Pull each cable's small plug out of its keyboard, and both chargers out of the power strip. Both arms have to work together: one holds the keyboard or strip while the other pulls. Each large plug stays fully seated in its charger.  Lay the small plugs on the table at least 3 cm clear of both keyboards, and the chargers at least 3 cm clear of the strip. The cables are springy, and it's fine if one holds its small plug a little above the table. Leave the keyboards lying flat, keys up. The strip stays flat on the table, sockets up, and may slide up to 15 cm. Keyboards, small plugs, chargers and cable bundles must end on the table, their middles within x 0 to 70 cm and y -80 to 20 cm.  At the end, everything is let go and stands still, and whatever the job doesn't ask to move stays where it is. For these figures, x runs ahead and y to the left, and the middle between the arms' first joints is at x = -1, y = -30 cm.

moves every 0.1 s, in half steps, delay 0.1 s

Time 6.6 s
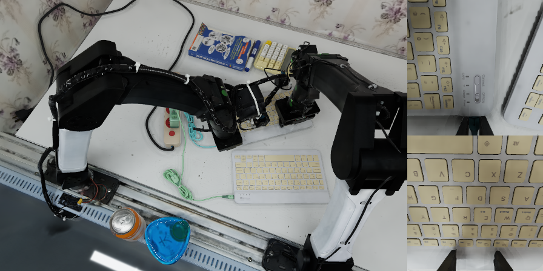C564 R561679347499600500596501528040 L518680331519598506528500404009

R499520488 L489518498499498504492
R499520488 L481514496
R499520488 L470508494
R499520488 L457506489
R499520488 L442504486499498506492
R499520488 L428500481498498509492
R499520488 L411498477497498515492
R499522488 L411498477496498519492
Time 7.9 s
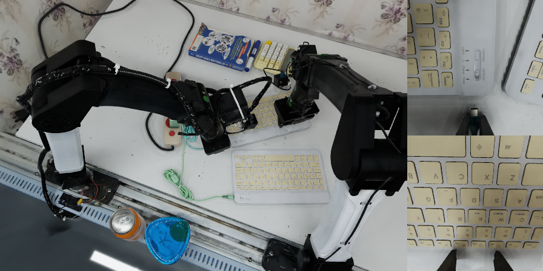C564 R560679347498600500596502529040 L511680329523597507528501404010

R506520488494502499500 L470496494498498511513
R504520489494502499500 L477496497499498506500
R504520489494502499500 L484496500
R506520488494502499500 L490496502
R505480485494508499500 L502460498502506500500
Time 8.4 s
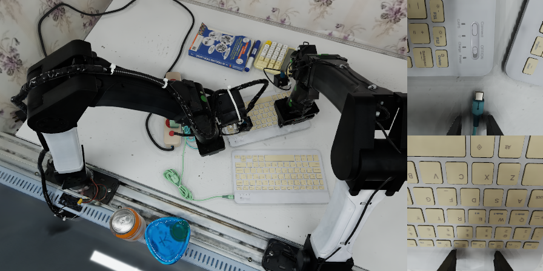C564 R560679347498600500596502529040 L507680328518598505528500404024

R504442481494514499500 L508424492502512498500
R505436460496516499500 L523424466503516495500
R507432439498518498500 L546432441503520487500
R507438431502516498500 L544458431504518489500
R508450418502516498500 L539478428502514491500
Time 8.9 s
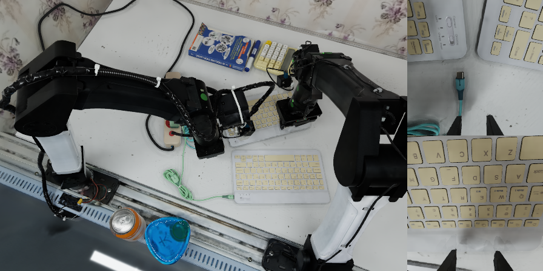C564 R560674342498600498597502523040 L506673321514599503519500402024

R509466414502516500500 L544480431502510489500
R511476413502514500500 L553478433501508487500
R510476418504516499500 L557480426501508487500
R510476424508516498500 L557486424502508489500
R510478426508516498500 L553494427502508491500
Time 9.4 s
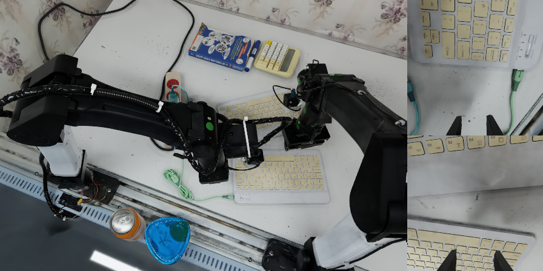C564 R560671323498600495599503516040 L509671304515599501508500400024

R512480424508516498500 L546498441501506494500
R512480426508516498500 L543496455500502492500
R511482428508516498500 L542496466500500492500
R510484451506512499500 L538496477500498492500
R509486457504512499500 L534496486500498492500
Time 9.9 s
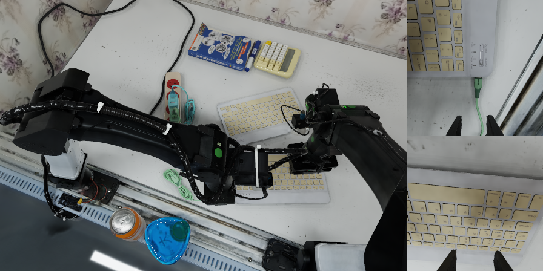C564 R561670308498600498600502509040 L512671293515599501502500400024

R509488459502510500500 L532496495500498492500
R508488455502510498500 L533496499502498491500
R507486459502508500500 L533496499502498489500
R506488464500508498500 L533496499502498489500
R505490466500508498500 L530496497500498490500
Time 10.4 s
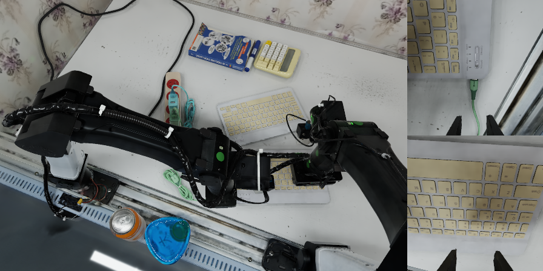C564 R562669301498600500600502505040 L513671292515599501503501400024

R505490468500508498500 L524496497500500492500
R506488470500506498500 L516498498
R506488472500506500500 L508498498
R506490472500506500500
R505492476500506498500
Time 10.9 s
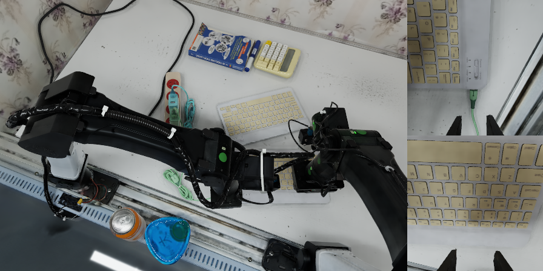C564 R562669297498600500600502503040 L516670292519598502503501400024

R504490483
R506490488
R506490488
R504490491
R504490491
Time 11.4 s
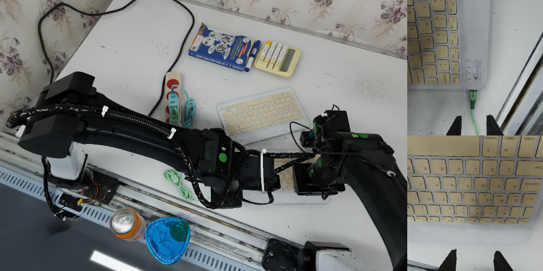C564 R562669296498600500600502502040 L517670292519598502503501400024

R504492491
R503494495
R503496497
hold
hold
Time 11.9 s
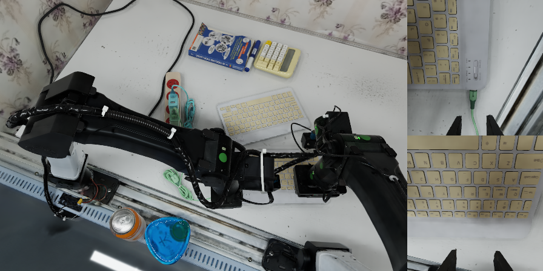C564 R562668294498600499600502501040 L517670292519598502503501400024

hold
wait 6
R501526504 L494524501
R503550503500502502500 L491546504498504500500
R502564502 L493560504
R500564502 L493568504
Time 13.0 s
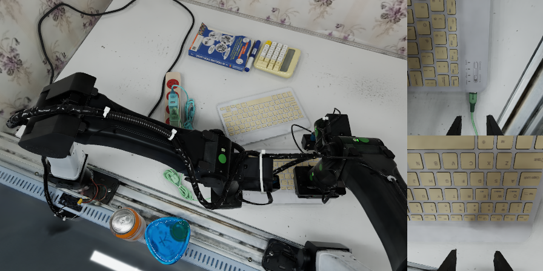C564 R563672294499600499600501500040 L516673292519598502503501400024

R498544511 L504556499
R499532513 L510546498
R498524511 L508530498
R497524503 L502520500
R496520499 L498518500
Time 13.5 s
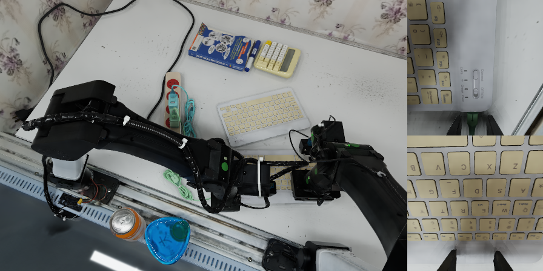C564 R563678295499600500600501499040 L517680292518598502501501400024

R495518497 L498518498
R495514497 L498518498
R497514497 L498518498
R497514495 L498518500498500500476
R497514495 L500518500498500500476
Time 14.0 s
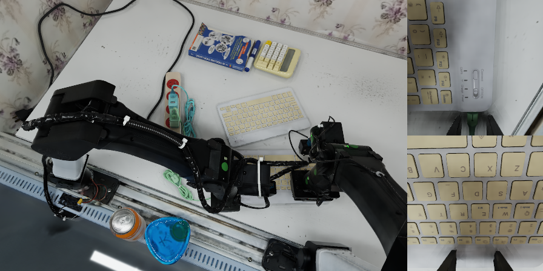C564 R563679295499600500600501499040 L517680292519598502501501400017

R497512495 L496518501498500500491
R497512497 L496518499498500500492
R497512497 L496516499498500500492
R497512497 L486512501
R497512497 L476510501
R497512497 L461506500
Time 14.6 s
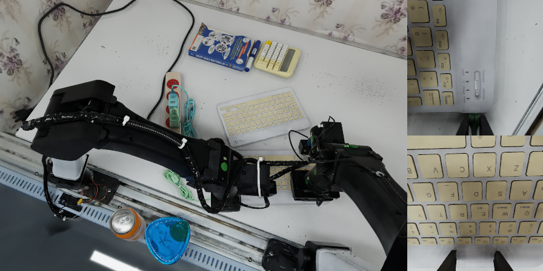C564 R563679295499600500600501499040 L517680292520598501501501400009

R497512495 L447504500
R497512497 L427502512500506508492
R497514497 L407500525501510512492
R499514496 L387500534502514518492
R499514494 L371500539501516522492
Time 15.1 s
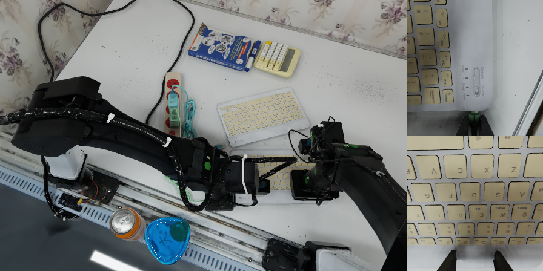C564 R563678295498600500600502499040 L514680293529596500498500400009

R500512492 L376498542503518522492
R500512492 L394496540502520516492
R500512492 L424494525501516512492
R500512492 L450494513500512510492
R500512492 L470494503500508508516
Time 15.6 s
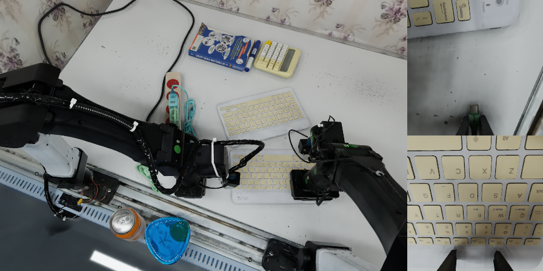C564 R563679295498600500600502499040 L497680299522598499490502401009

R498512492 L476494501499504506516
R498512492 L476494501497502507513
R500512492 L478494501497500507500
R500512492 L478494501497500507500
R500512492 L482494500
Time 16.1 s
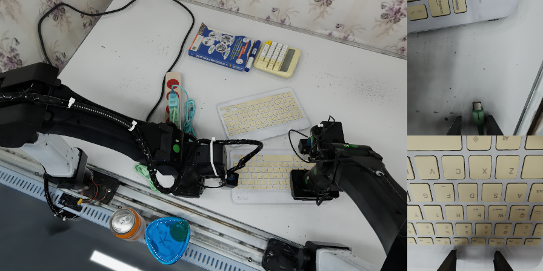C564 R563679295498600500600502499040 L496680300520598499487502401023

R499478494502498500500 L489450505495486505500
R499444494506496499500 L500408508495470503500
R483422508510496500500 L516384527492456502507
R470410523514496499500 L530384544492448502507
R450428532510498500500 L521410557492446508508
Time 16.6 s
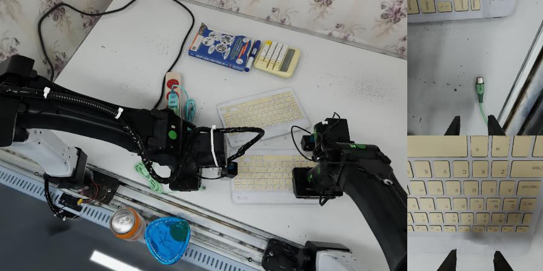C564 R562671297498600506600502500040 L495668302517599498499499400028

R440446532508502500500 L509430559491448514505
R453464527504506499500 L503456542493460514500
R452466533506508499505 L507460541493462514500
R450464542508508498500 L512456543492460512500
R453466539510506500500 L517456541492464510500
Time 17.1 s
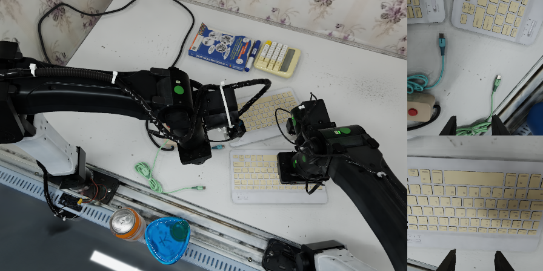C564 R551663304497599511600502504043 L497655313513599498526495404034

R450462544512506499500 L515456548493462508508
R449462546512508499500 L509460549492460510508
R453464545512506499500 L506468544494464510500
R451464548512506499500 L503472551494462510500
R448462551514506499500 L496476554492460510500
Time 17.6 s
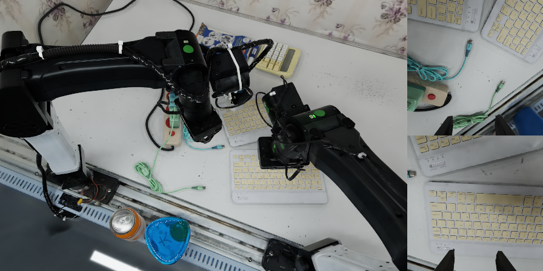C564 R541657311497599516600502504044 L499646323510599497548493412041

R451464548514504499500 L497482550494464510500
R447462549514504499500 L490488557494462510507
R446460551514506499500 L485492561494460510507
R451462548514504499500 L486494554493464508500
R449462548514504499505 L483498561493462508505
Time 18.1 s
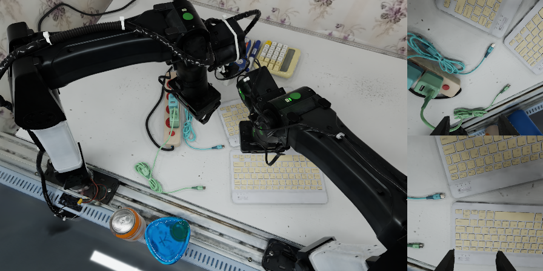C564 R530652320497597523600502504044 L496642334505600495567492426047

R447462549514504499505 L479500564493460508505
R451464546514504499500 L484502559495466507500
R446466541514504499500 L480502566495462507500
R441468540514504499500 L478502568495460507500
R448472534512504499500 L483502561495466507500
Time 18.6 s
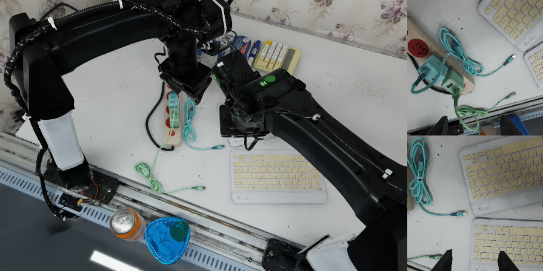C564 R519647328497596529600502505049 L490642346503600492582493443052

R441476530514504499500 L480502566495464507508
R438480526514504497500 L476502569494462510508
R444480523514504497500 L481502560495466507500
R435484519514504499500 L477508562494462510500
R431488513516506498500 L475510561492462510500
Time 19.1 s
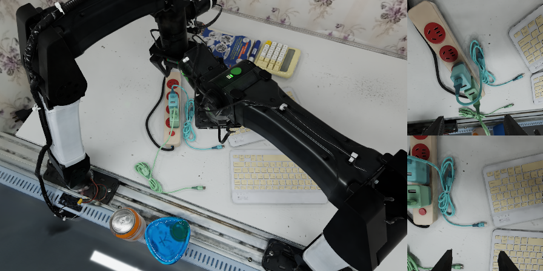C564 R506644332497594535600501506049 L484641359502599489593494464059

R437488512516504498500 L482510555494466510500
R430492509516504500505 L480532548494464510507
R429492512516506500505 L481550535494464510507
R432488515519506502500 L486556528494466510500
R438490514517506502500 L491566525495470507505
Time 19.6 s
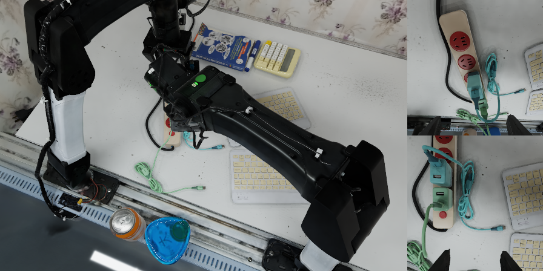C564 R493645332498592540600500507053 L479645367500599485599498484065

R454490514515506503500 L501564522497474505505
R461486517515506503500 L504560518499478504500
R464486514513504503500 L508550519500480502500
R468486513513504501500 L506546517500482502500
R472488512513504501500 L506540517500484502500
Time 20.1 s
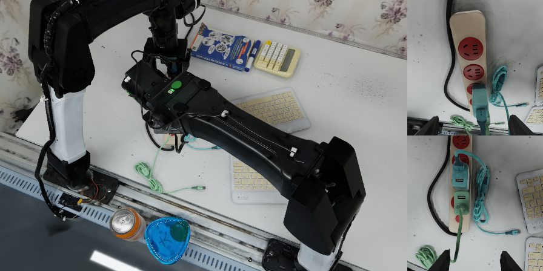C564 R485646332498590543600500506053 L477653369499598482600500496070

R474490512511504502500 L505538515501486504500
R477490509511504502500 L505536513501488504500
R476488512511502502500 L503538512499488504500
R476488512511502502500 L503538512499488504500
R478488511509502502500 L503532512499490504500
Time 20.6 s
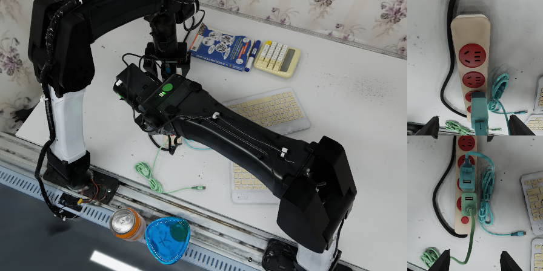C564 R482646332498589545600499506053 L477657369500598482600501501070

R484488510509502502500 L503526512501492504500
R488488509509502502500 L504520509500494502500
R490488508509502502500 L502518510499494504500
R490488508509502502500 L502516508499494504500
R490488508509502502500 L502516508499494504500
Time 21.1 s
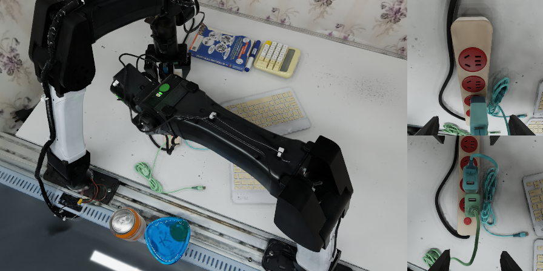C564 R481646332498589546600500506053 L477659370500598482600501503070

R490490508506502501500 L502512508
R492492508 L502506508
R495496507 L504500507
L501496506
L503496505
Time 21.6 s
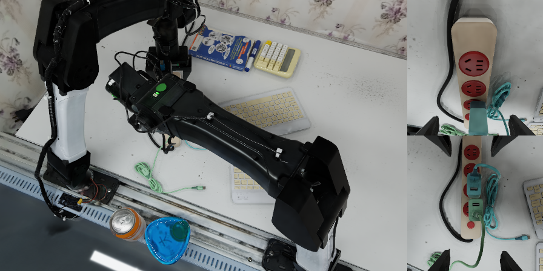C564 R480644334498587549600500505053 L477661370499598480600503506070

L501498504
hold
hold
hold
R501526514500498500500 L497526505
R500552529500496500500 L494550510500504500500
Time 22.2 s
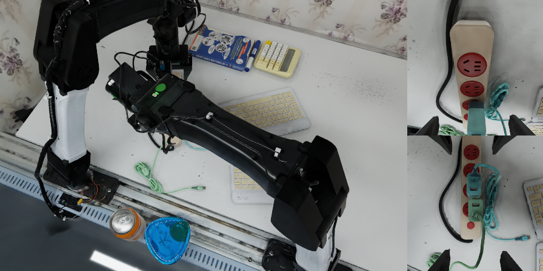C564 R480644334498587549600500505053 L477661371499598481600502506070

R500552527 L493550508
R503566532498494498489 L492562502
R500566537498494500489 L498566500502506500500
R497570540498494502490 L498564498502506500500
R496570536498494502495 L500556500502506500500
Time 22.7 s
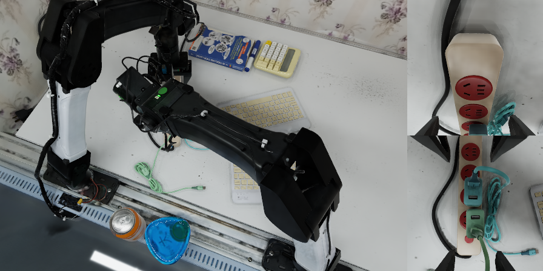C564 R480654339498587550600499505042 L476670372499598481600502506070

R495552524498494502500 L500536502502506500500
R494542518498494502500 L500522500
R494534518499494504500 L497516497
R497534515497496503500 L496514493
R501536512496496501495 L494514491
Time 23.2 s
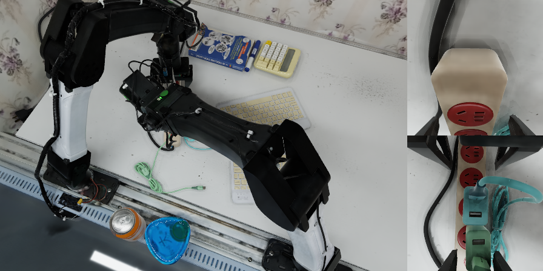C564 R479662344498586550600499506039 L477675373500598482600501506070

R502536510496496501495 L493512489
R502528508 L493512489497504503500
R503522505 L492512490497504503500
R503520503 L491510488497504503500
R504518501 L493508489
